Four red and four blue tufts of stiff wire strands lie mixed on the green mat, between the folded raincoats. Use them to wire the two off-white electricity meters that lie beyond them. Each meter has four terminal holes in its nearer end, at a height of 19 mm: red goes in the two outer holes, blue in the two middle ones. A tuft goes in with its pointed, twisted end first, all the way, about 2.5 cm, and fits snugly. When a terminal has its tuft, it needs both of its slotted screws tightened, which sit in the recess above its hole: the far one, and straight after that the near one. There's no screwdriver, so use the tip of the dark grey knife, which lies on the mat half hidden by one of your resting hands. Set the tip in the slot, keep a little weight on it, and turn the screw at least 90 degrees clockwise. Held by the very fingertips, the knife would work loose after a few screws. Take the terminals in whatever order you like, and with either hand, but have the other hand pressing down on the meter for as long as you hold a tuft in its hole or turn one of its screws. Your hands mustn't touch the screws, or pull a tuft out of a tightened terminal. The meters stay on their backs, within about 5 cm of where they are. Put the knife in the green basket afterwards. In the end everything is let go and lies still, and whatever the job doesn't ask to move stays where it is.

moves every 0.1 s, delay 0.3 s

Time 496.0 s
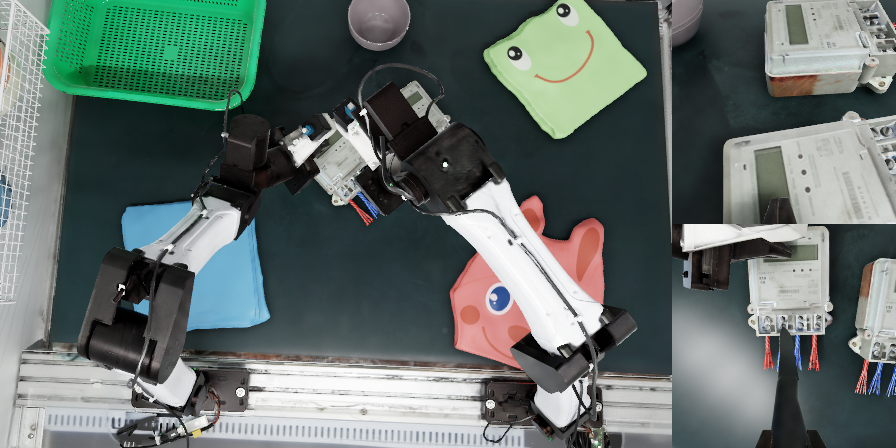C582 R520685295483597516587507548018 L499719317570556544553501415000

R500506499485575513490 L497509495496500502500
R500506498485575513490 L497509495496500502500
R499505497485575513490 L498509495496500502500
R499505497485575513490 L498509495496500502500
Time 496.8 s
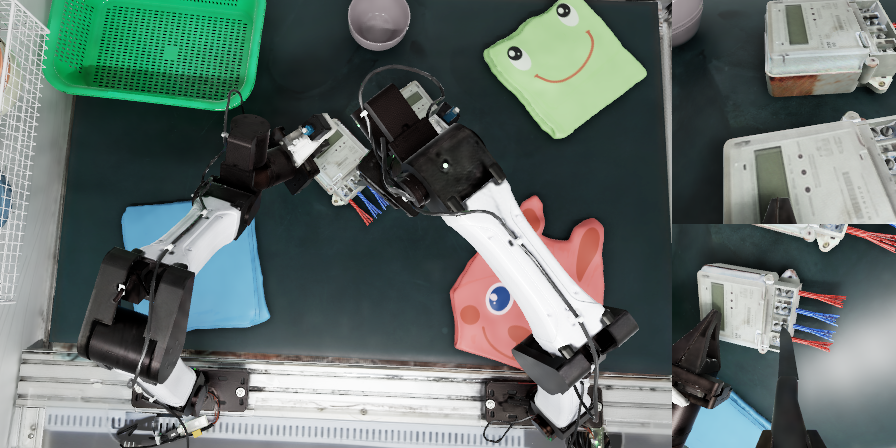C582 R521685294482597515562523425018 L499719317570556544553501415000

R499505499495521502490 L497509495496499502500
R499505499497510501490 L497509495496499502500
R499505499498505500490 L497509495496499502500
R499505499 L497509495496499502500
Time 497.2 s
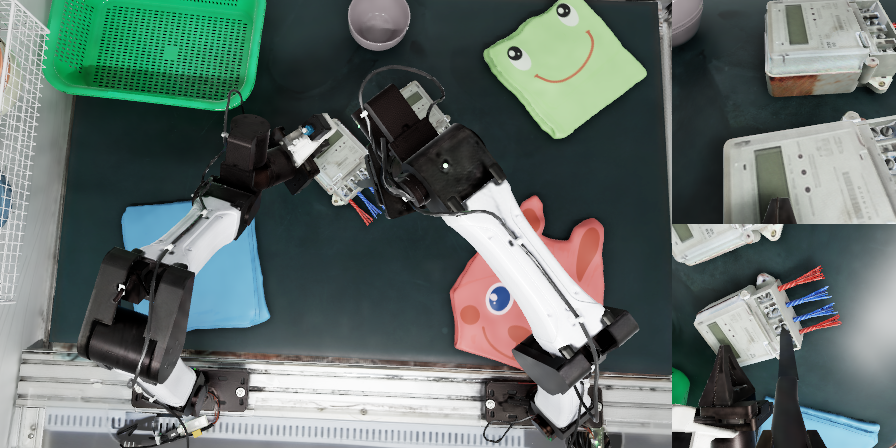C582 R521685294482597515524519405018 L499719317570556544553501415000

R499505499 L497509495496499502500
R499505499 L497509495496499502500
R499505499 L497509495496499502500
R499504499 L497509495496499502500
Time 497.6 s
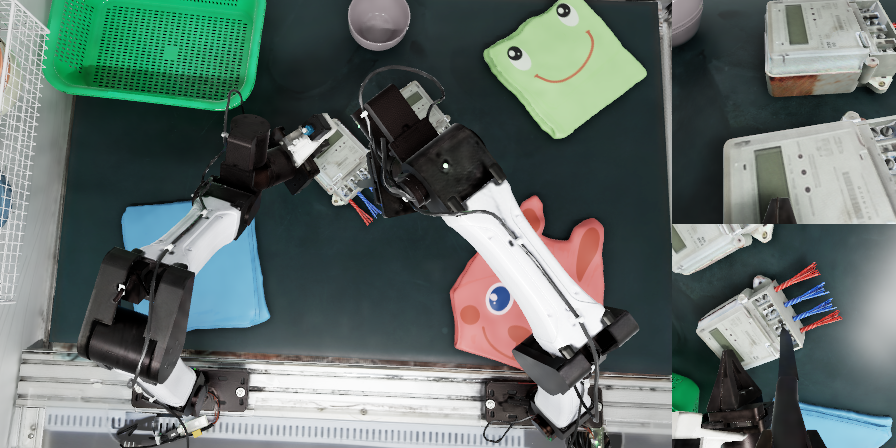C582 R521685294482597515519519404018 L499719317570556544553501415000

R499504499 L497509495496499502500
R499504499 L497509495496499502500
R499504500 L497509495496499502500
R500504500 L497509495496499502500
R503487495503499501490 L497509495496499502500
R506469491506499504490 L497509495496499502500
R506470491506499504490 L497509495496499502500
R506471493505500504490 L497509495496499502500
R504472498506500505490 L497509495496500502500
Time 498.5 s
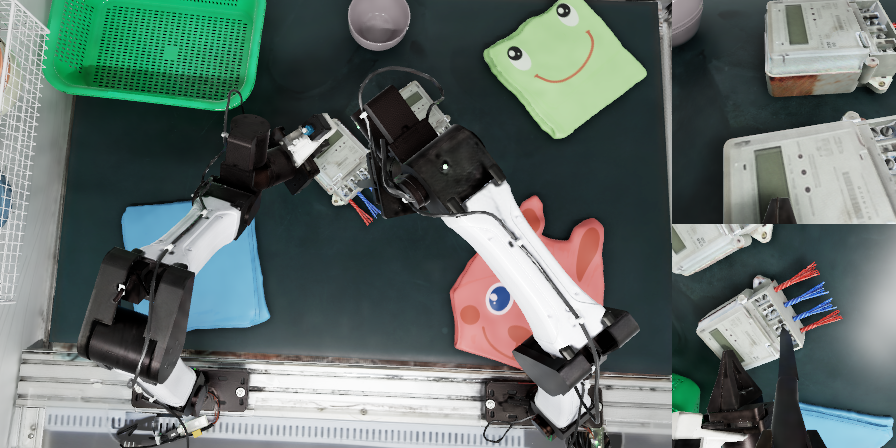C582 R521685293482597516519519404018 L499719317570556544553501415000

R502473500506500505490 L497509495496500502500
R501473501508493504490 L498509495496500502500
R501472502509486503490 L498509495496500502500
R500474502513467499490 L498509495496500502500
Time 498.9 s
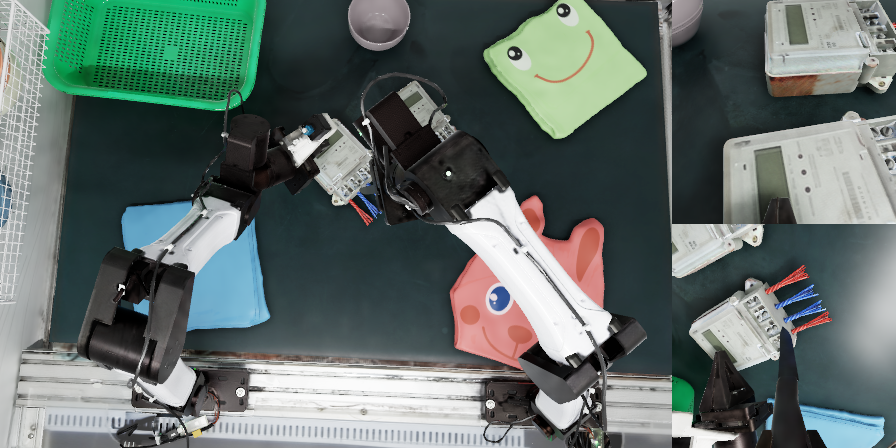C582 R522685291483597514520518404018 L499719317570556544553501415000

R499478503515451495490 L498509495496499502500
R497479504518435491490 L498509495496499502500
R496479505521425489490 L498509495496499502500
R494480506522418488490 L497509495496499502500
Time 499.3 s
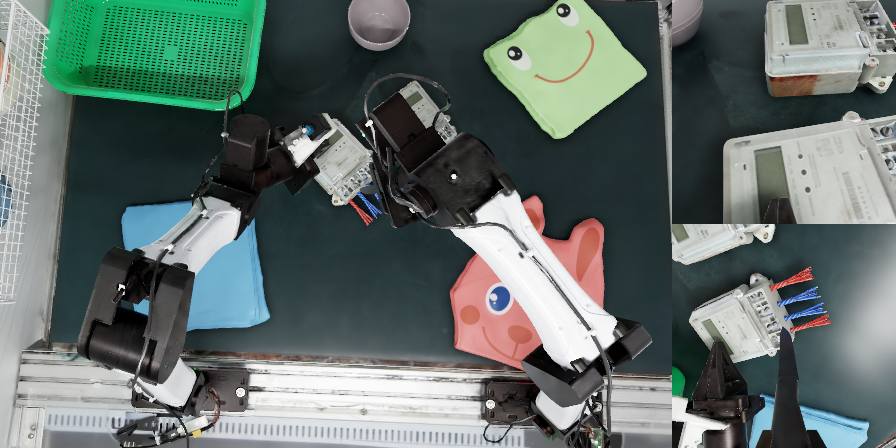C582 R522683291482597515548522415018 L499719317570556544553501415000

R492482506523414487490 L497509495496499502500
R490483506523412487490 L497509495496499502500
R489485506523411486490 L497509495496499502500
R488487506523411486490 L497509495496499502500
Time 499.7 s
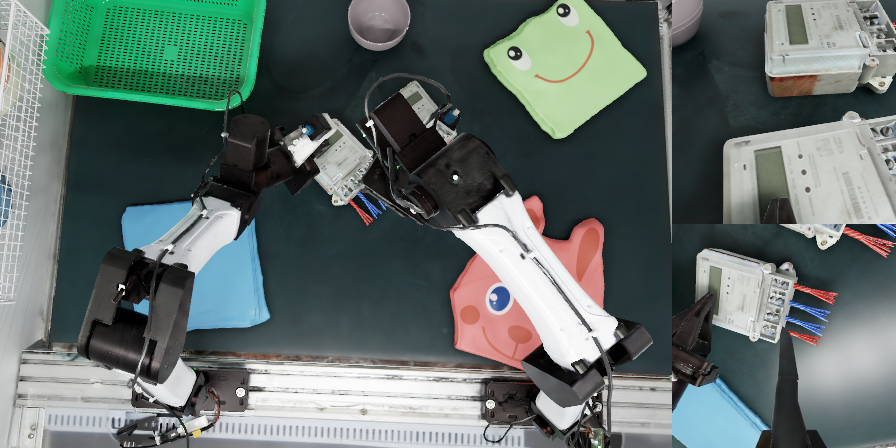C582 R522682291483597515591522466018 L499719317570556544553501415000

R487490506523411485490 L497509495496499502500
R486493506523411485490 L497509495496500502500
R486494505522410485490 L497509495496499502500
R486494505521415486490 L498509495496500502500
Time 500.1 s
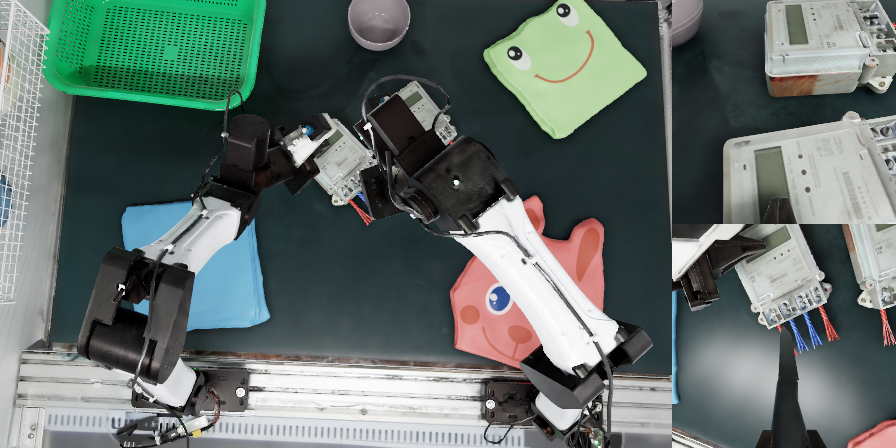C582 R520680290483597517581505558018 L499719317570556544553501415000

R486494505520419487490 L498509495496500502500
R488493505516436491490 L498509495496500502500
R489493505513451494490 L498509495496499502500
R490495506509470498490 L498509495496499502500
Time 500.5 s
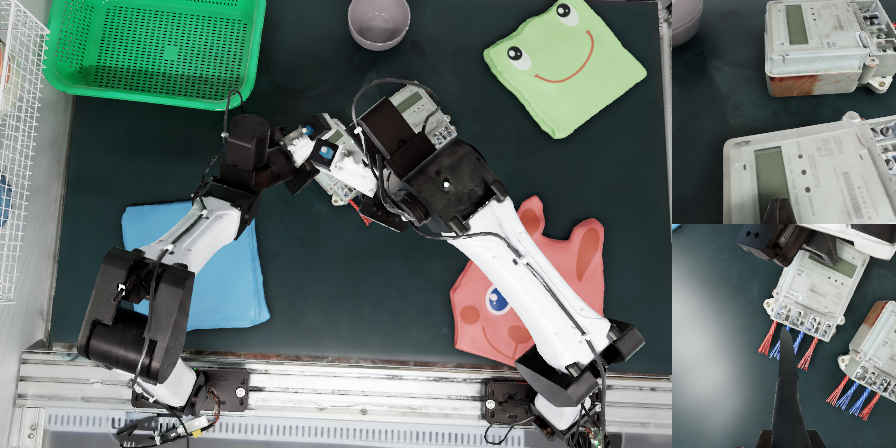C582 R518681290484597517523487596018 L499719317570556544553501415000

R490498507506482500490 L498509495496499502500
R489500508503490502490 L497509495496499502500
R489502509502494502490 L497509495496499502500
R489500509502496503490 L497509496496499502500
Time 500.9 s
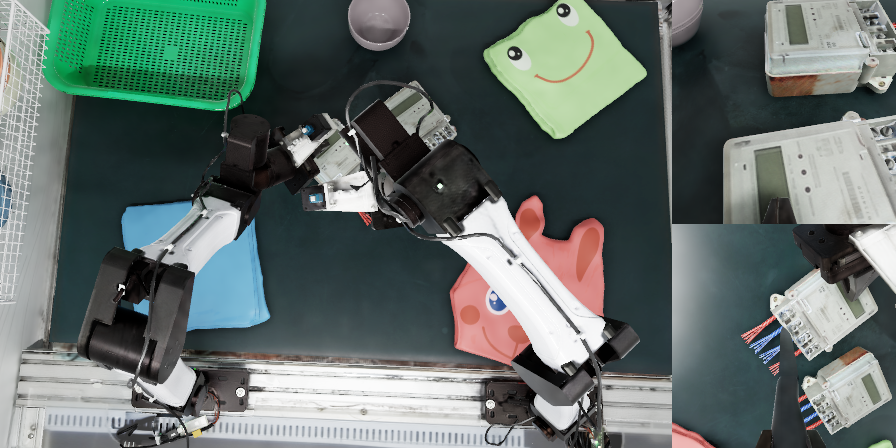C582 R517682290484597518484480597018 L499719317570556544553501415000

R490496508502498504490 L497509495496499502500
R491493507503498505490 L497509495496499502500
R492492506503498505490 L497509495496499502500
R492492506503498505490 L497509495496499502500
